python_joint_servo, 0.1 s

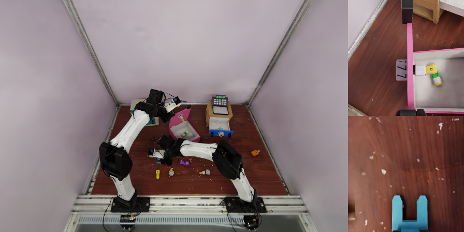R joints 61 124 92 -32 -9 -24, 237 149 26, 7 45 -89, 99 -10 2, 15. L joints -21 102 102 -46 19 37, 428 80 251, 47 -54 -69, -85 -48 -21, 12. Camera -112 59 873, 64 1 -77, 0 -100 -2
right.servo_j([1.065, 2.167, 1.597, -0.550, -0.163, -0.412])
right.gripper.move(0.015)
left.servo_j([-0.368, 1.784, 1.775, -0.810, 0.338, 0.645])
left.gripper.move(0.012)

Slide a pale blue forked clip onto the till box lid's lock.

right.servo_j([1.098, 2.069, 1.500, -0.315, 0.093, -0.106])
right.gripper.move(0.000)
left.gripper.move(0.000)
